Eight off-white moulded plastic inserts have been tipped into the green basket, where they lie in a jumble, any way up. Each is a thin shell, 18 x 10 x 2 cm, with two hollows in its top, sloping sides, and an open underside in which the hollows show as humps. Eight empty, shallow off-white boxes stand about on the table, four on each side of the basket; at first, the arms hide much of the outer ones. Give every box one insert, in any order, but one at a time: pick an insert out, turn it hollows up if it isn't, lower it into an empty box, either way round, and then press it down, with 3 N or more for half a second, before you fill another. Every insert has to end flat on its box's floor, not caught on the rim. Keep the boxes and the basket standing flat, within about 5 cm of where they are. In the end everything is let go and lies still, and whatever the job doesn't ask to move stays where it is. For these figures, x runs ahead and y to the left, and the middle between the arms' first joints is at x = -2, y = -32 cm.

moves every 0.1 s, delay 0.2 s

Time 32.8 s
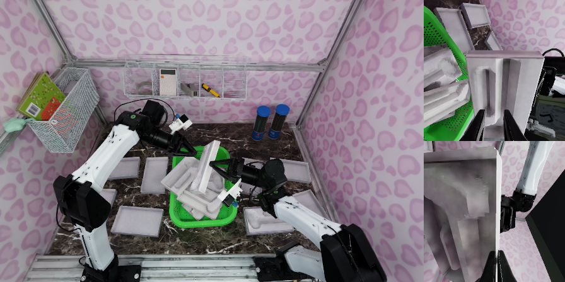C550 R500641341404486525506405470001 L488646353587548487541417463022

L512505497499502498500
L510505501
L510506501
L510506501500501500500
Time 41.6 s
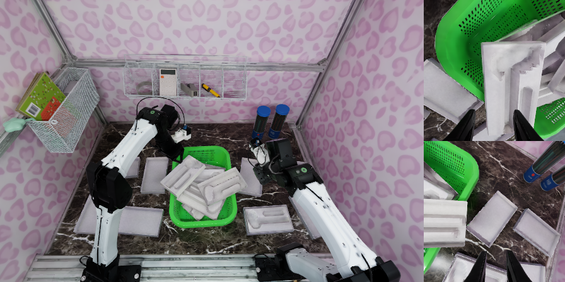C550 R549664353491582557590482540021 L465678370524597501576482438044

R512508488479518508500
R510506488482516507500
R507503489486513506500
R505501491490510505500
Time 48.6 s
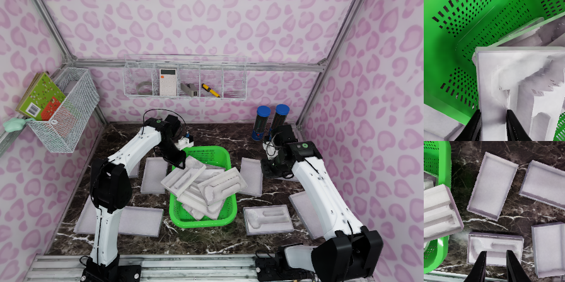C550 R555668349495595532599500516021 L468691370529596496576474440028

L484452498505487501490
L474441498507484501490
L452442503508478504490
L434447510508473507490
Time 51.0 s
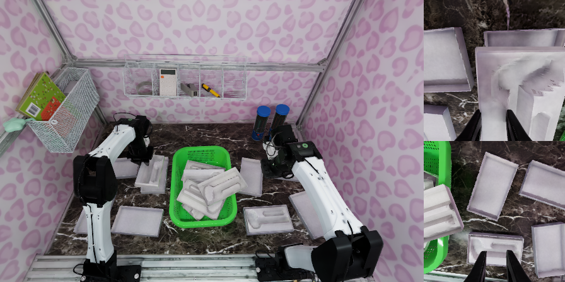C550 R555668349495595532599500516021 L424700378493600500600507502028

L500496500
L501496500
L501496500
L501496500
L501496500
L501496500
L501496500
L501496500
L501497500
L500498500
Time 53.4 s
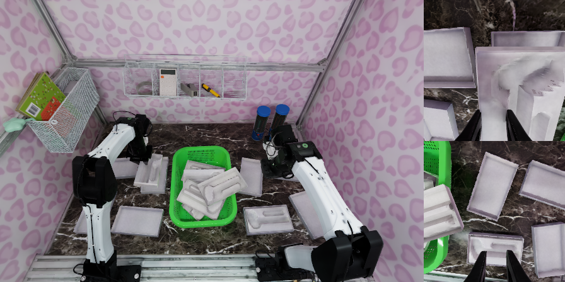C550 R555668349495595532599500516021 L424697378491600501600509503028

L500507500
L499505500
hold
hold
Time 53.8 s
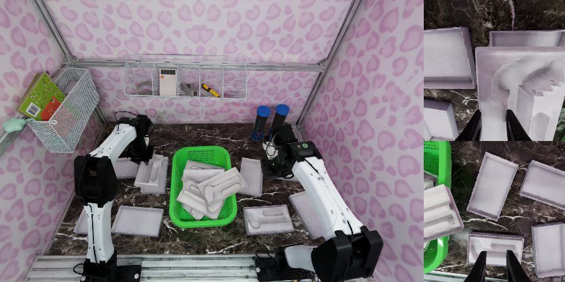C550 R555668349495595532599500516021 L424699378490600499599510503028

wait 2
L500504502501500500490
L500508504502500500490
L502513505503500499490
L503517505503500498490
L504517505503500498490
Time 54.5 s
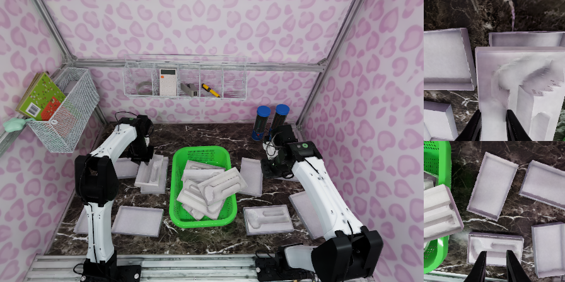C550 R555668349495595532599500516021 L424700379490600500599510503028

L505513507504500497490
L505509506504500497490
L506509506503500496490
L507508506503500496490
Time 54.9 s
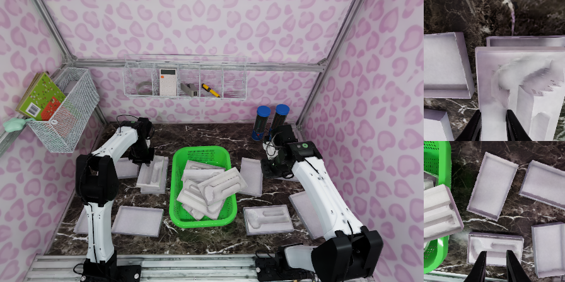C550 R555668349495595532599500516021 L424704380491600502600509503028

L508508507504499495490
L507509505503499495490
L506508503502500496490
L505505502502500497490
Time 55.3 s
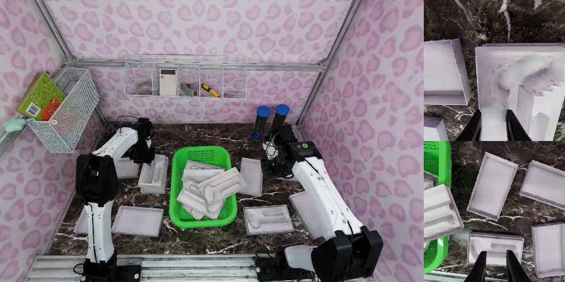C550 R555668349495595532599500516021 L425705381493600505600507504028

L504504501
L504504501
L504503500
L503501501
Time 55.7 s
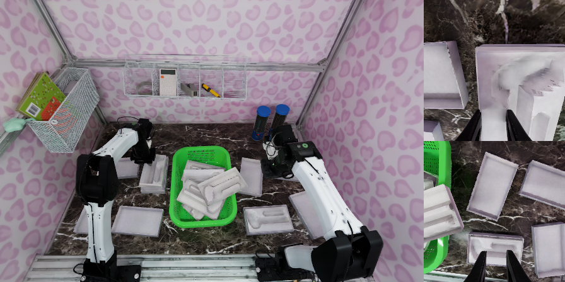C550 R555668349495595532599500516021 L426706381494600506600506504028

L502500500
L502498501
L501498500
L500497500
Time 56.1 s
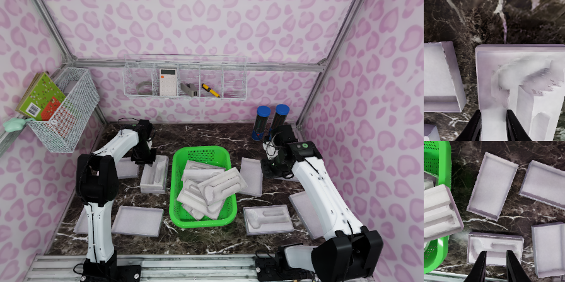C550 R555668349495595532599500516021 L426707382495600506600505504028

L500497500
L500497500
L500497500
L500497500
L500497500
L500497500
L500497500
L500497500
L500497500
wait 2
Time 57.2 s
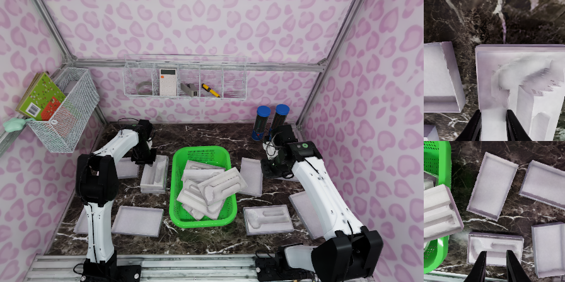C550 R555668349495595532599500516021 L426707382495600507600505504028

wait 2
L501502501
L502504502501500499490
L502507503
L502510503
L502510503502499499490
L502511503
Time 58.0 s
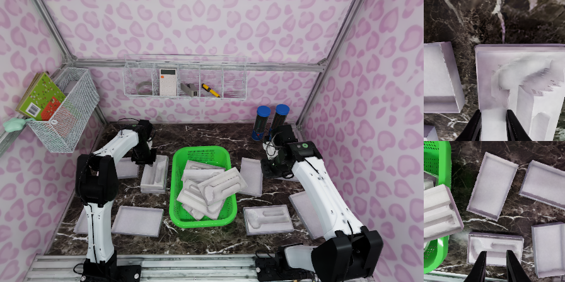C550 R555668349495595532599500516021 L426707382495600507600504504028

L502510502503499498490
L501506503505499497490
L501506503506499496490
L500507503506500496490
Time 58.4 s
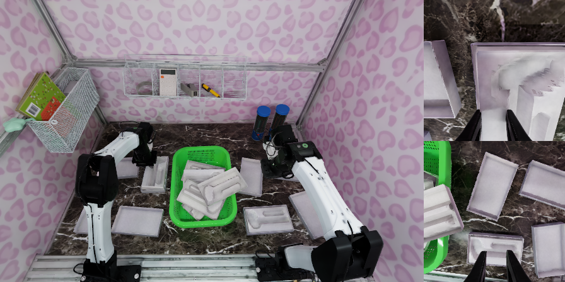C550 R555668349495595532599500516021 L427710381496600508600503505028

L499507504507500496490
L498507504507500496490
L498506504505500497490
L497504506504500498490
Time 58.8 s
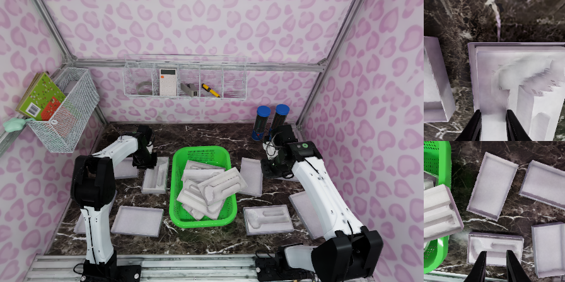C550 R555668349495595532599500516021 L428712380500599513600500505028

L497503506503500499490
L496503505
L496502504
L496502504
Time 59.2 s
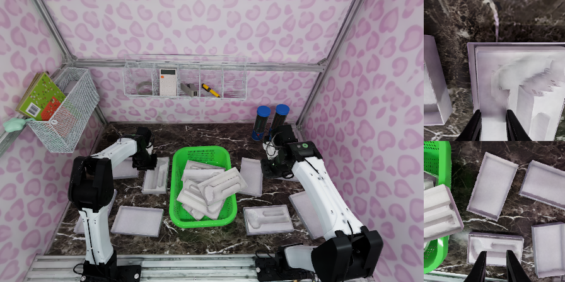C550 R555668349495595532599500516021 L428712379501599515600498505028

L496502503
L497502502
L499502501
hold
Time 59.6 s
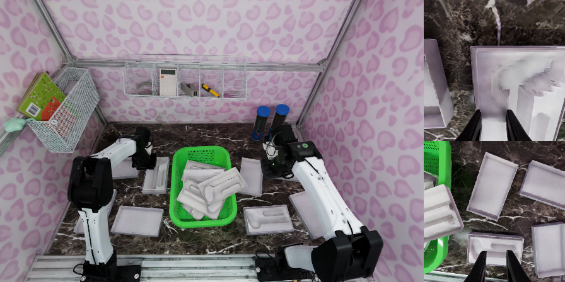C550 R555668349495595532599500516021 L427712380501599516600498505028

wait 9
L500501500499500500516
L500501500499500500516
L500501500499500500514
hold
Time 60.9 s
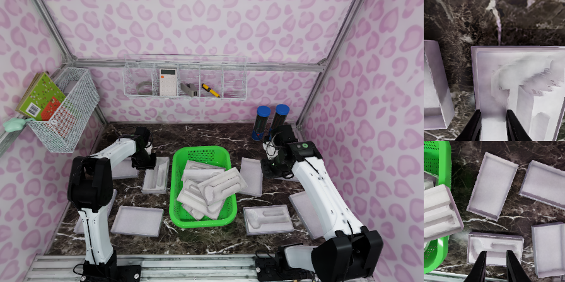C550 R555668349495595532599500516021 L427712381501599516600498505042

hold
hold
L501493501
L502486502501500500500
L508486501
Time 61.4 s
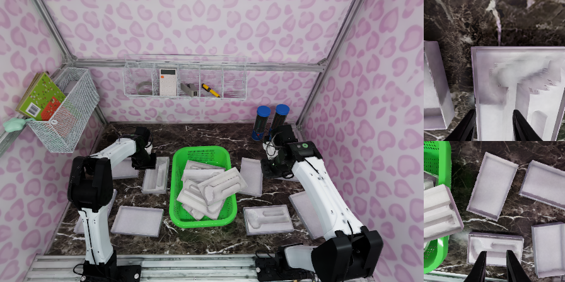C550 R555668349495595532599500516021 L427712381502599516600498505042

L514490499
L516497498
L517502498
L512507498
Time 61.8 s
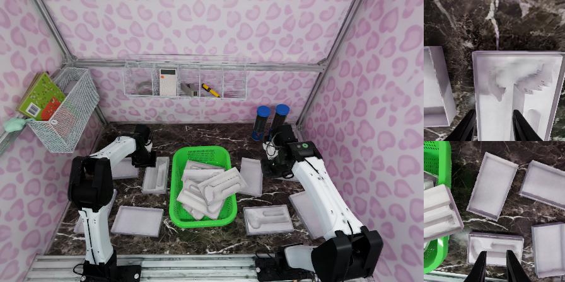C550 R555668349495595532599500516021 L429710382502598517600497505042

L507510499
L503513498
L503512497
L502513496
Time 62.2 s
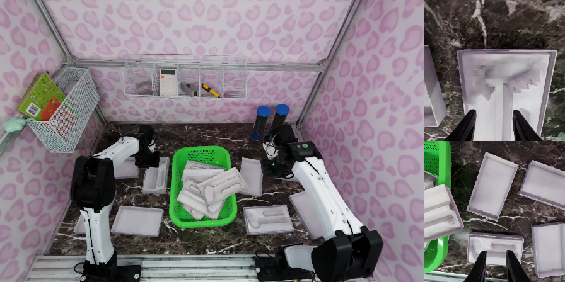C550 R555668349495595532599500516021 L431711382502598517600497504042

L503513496
L503515496
L502514496
L502512496
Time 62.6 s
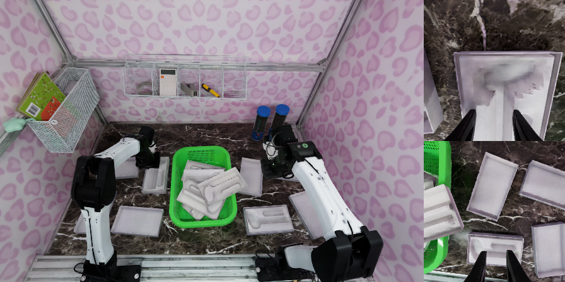C550 R555668349495595532599500516021 L431713382502598518600497504042

L502512496
L503512496
L502512496
L502511496
L502511496
L503511496
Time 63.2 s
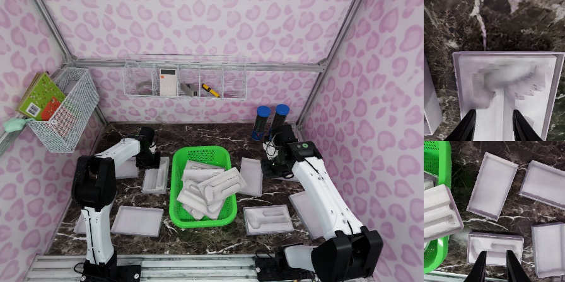C550 R555668349495595532599500516021 L431713382502598518600497505042

L503511496
L502511496
L502511496
L502511496
L502511496
L502511496
L502511496
L503511496
L502511496
L501501498
L500490500499500501500
L500479500
L500469501498500501500
L508459492499505500482
L516453481499510500482
L527446467499517500490
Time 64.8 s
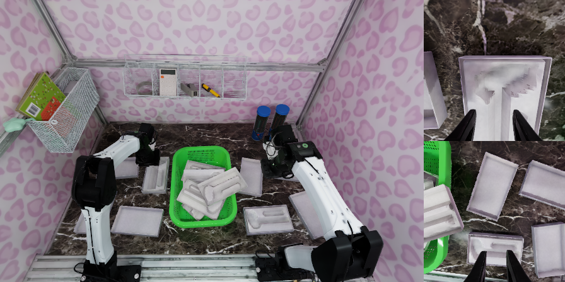C550 R555668349495595532599500516021 L432707385502598519600497505035

L536432461502522500500
L544426459505525499500
L547429457505527498500
L553444455504528498500
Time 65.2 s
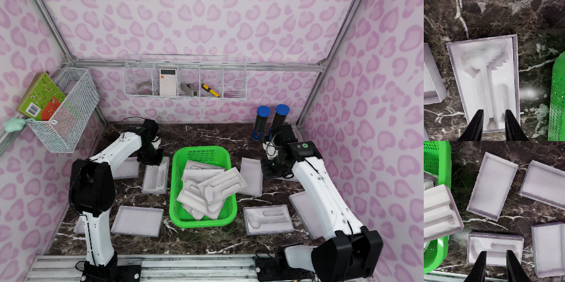C550 R555668349495595532599500516021 L441694375504598517599498487025

L556458453503529499500
L560471452502529499500
L561477453503528499500
L561481455504527499500
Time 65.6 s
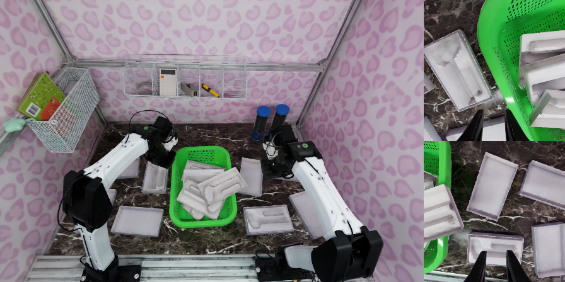C550 R555668349495595532599500516021 L461682363510598518590498457025

L561483456504527498500
L560484457505526498500
L560485459506526498500
L556487464506524497500
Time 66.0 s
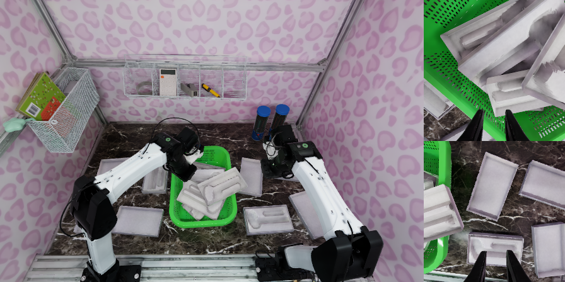C550 R555668349495595532599500516021 L482681348515598515574499433025

L552491468505522498500
L543496474504518499500
L538498479504516499500
L528496484504512498500
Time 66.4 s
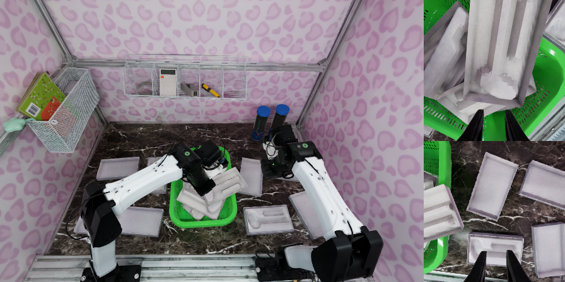C550 R555668349495595532599500516021 L500680336520597514555500416025

L522494489504510498500
L513492495503506498500
L509492499503503498500
L504493500502502498500
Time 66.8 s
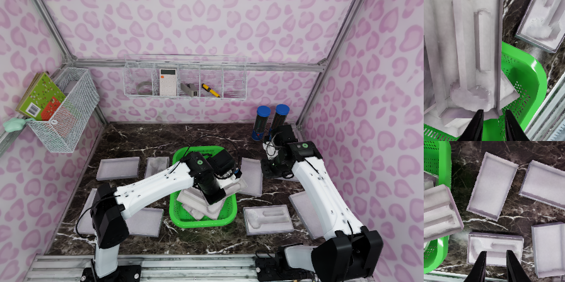C550 R555668349495595532599500516021 L507681331522597513545501411025

L503493500
L503493500
L503493500
L503493500
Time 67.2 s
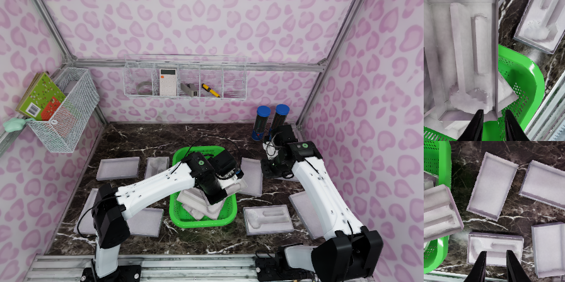C550 R555668349495595532599500516021 L507681331522597513545502411025

L503494500
L502495500
L501496500
L500497500
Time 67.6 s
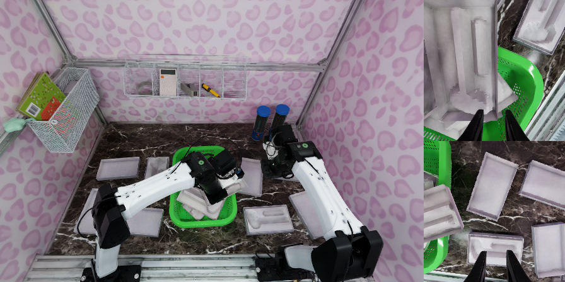C550 R555668349495595532599500516021 L508680331523596513544502410025

L500498500
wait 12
L504509497505499502500
L507518495509499504500
L507519495509499504500
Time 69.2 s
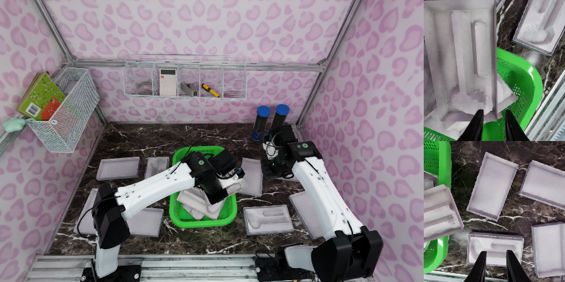C550 R555668349495595532599500516021 L508680332524596515544503410025

L505521499508498503500
L503518507508496501500
L501516508506496501500
L499513509504496500500
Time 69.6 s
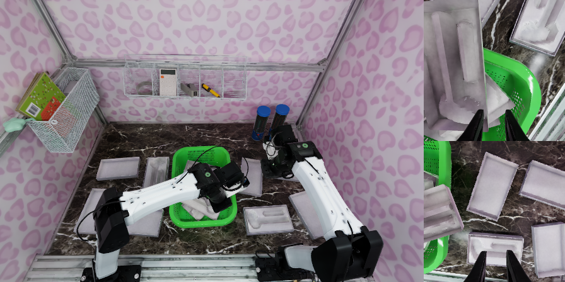C550 R555668349495595532599500516021 L511686329520595522542512410025

L500511508502497499500
L498513506
L497513506
L498513506500498499500
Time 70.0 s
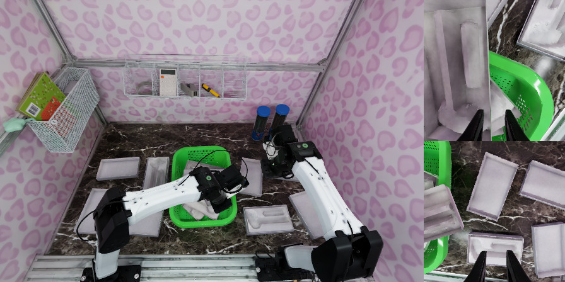C550 R555668349495595532599500516021 L511688330520594526543515411025

L499514505
L499514505
L498510505
L497509504
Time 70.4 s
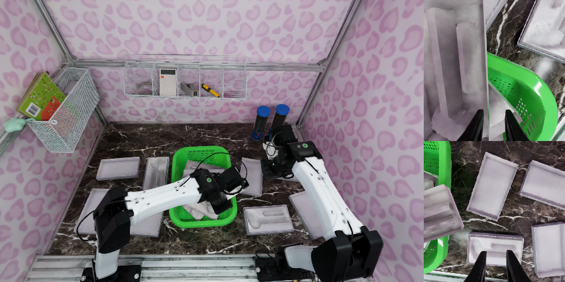C550 R555668349495595532599500516021 L512691331522594526543515411025

L496510503
L495509503
L495509503
L495509503
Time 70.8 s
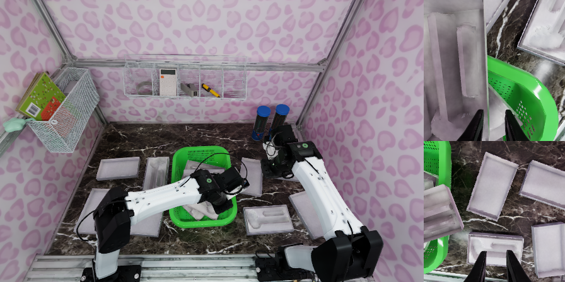C550 R555668349495595532599500516021 L513691331523594527543515411025

L495509502
L497507501
L499505500
L500504500
L500504500
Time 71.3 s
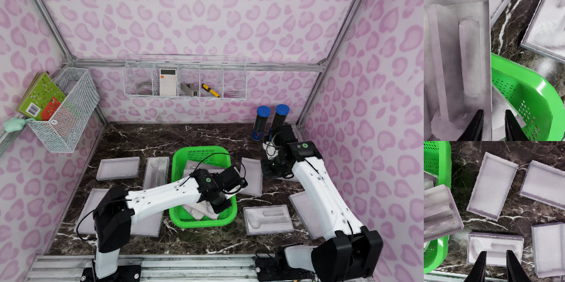C550 R555668349495595532599500516021 L511692332522594527544515412025

L500504500
L500504500
L500504499
L500503499
L500502500
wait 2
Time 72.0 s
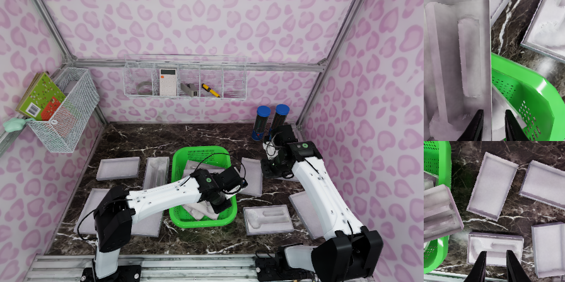C550 R555668349495595532599500516021 L511693332521594526544515412025

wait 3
L499501502
L498502503
L499502503
L499502502
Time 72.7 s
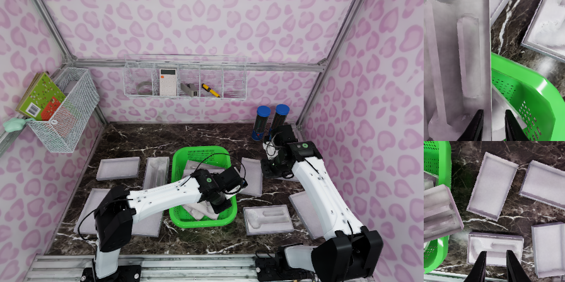C550 R555668349495595532599500516021 L511693332521594526545515412025

L500501500501501499475
L500501500501501499475
L500500500501501500491
hold
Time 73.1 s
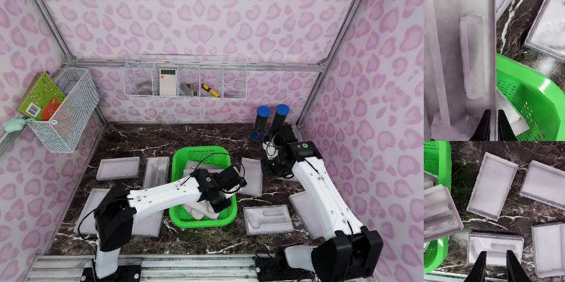C550 R555668349495595532599500516021 L511694333521594527545515412003

L499500498
L499500498
L498500498
L499499498
L499499498
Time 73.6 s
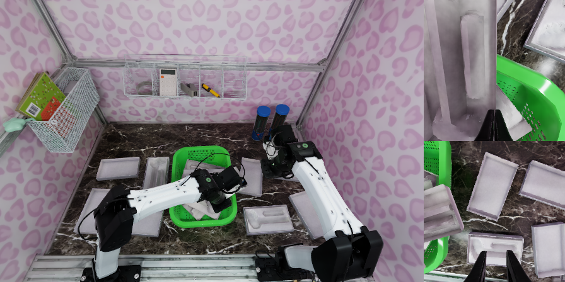C550 R555668349495595532599500516021 L511694333521594527545515412002

L499499498
L499500499
L498499499
L498500499
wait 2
R498500500500500502523 L500494501499499498498
R496500500500500503523 L501488503499499496498
R492500500500499507513 L504474506499498492498
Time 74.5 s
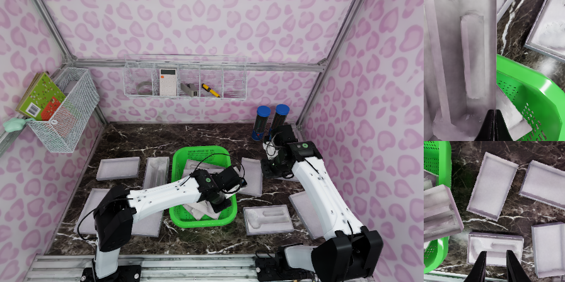C550 R555668349495595532599500516031 L511694333522594528545516412002

R489499499501498510500 L506462509499497487498
R483498499501498514500 L508443515499495481498
R479497499502497516500 L510426518499494475498
R472496499502496520500 L509418517497493468499
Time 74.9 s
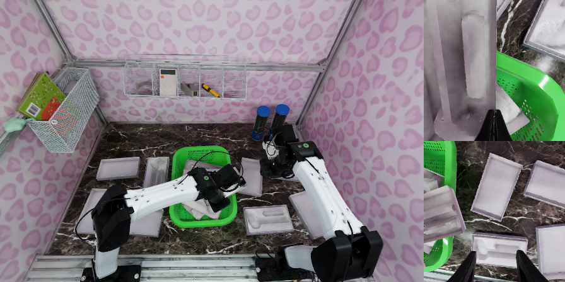C550 R553668349488594532598507517044 L510690334525594524547510412002

R469496499502495523500 L506418513495493464499
R464494501502495527500 L502431506492494462499
R460493502503495529500 L502443501490495461499
R457490503503494530500 L501455497487497462499
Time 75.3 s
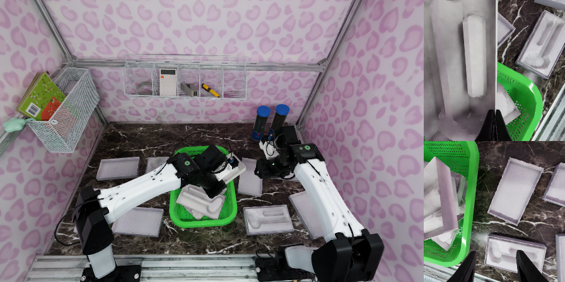C550 R546667349470590532595525521044 L508670338548584523555492417002

R457488503503494531500 L503455496487498461499
R457485504504493532500 L502452496487499459499
R457484504503493532500 L500448496488499458499
R457482504504493532500 L498449496489500458499
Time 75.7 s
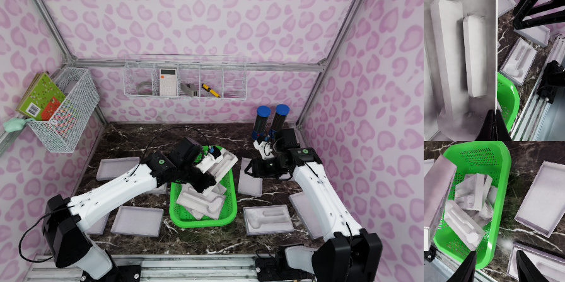C550 R535667350446578531584549525044 L503665336570570514554461425002

R458479504504492532500 L496451496489501458499
R460479504504492532500 L495454498490502460499
R461476503504490531500 L495455500491502463499
R464476502504490529500 L494455503494502466499
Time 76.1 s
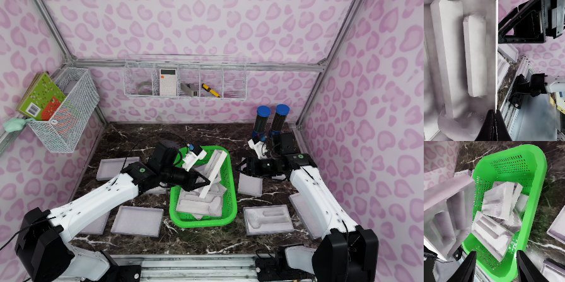C550 R525665351425560529566570528044 L498661334588546508541432439002

R467476502503490527500 L493456504495502468499
R472479502502490524500 L490458504496502470499
R476482502502491521500 L489459503497502473499
R480484501502492518500 L488459501499502476499
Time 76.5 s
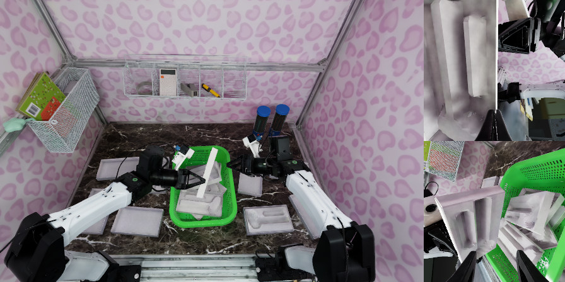C550 R516660352411539525545583532044 L494658336597524507524415453002

R483485499502492516500 L488459500500502478499
R486486498502493513500 L488462499501502481499
R488488498502493511500 L489465498502502483499
R490491497501494508500 L492469498504502486499
